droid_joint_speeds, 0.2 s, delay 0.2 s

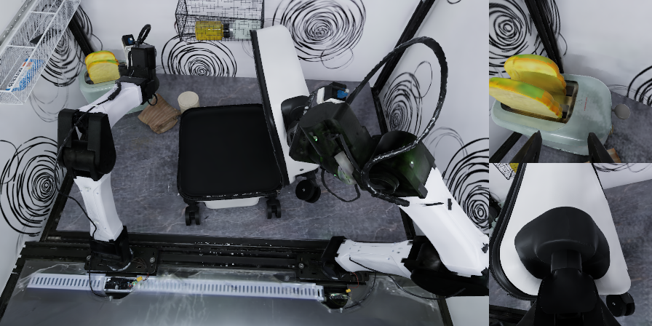R joints 58 63 97 -79 29 50, 188 -160 402, 75 26 -62, 7 -95 -31, 43. L joints -7 116 92 -6 -42 -9, 566 350 223, 72 58 -38, 56 -81 -19, 44. Camera -176 -43 894, 51 0 -86, 3 -100 2

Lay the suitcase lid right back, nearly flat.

[-0.88, -0.24, -0.15, 0.06, -0.58, -0.64, 0.61, -0.09, 0.34, 0.33, 0.07, -0.68, -0.22, 0.52]
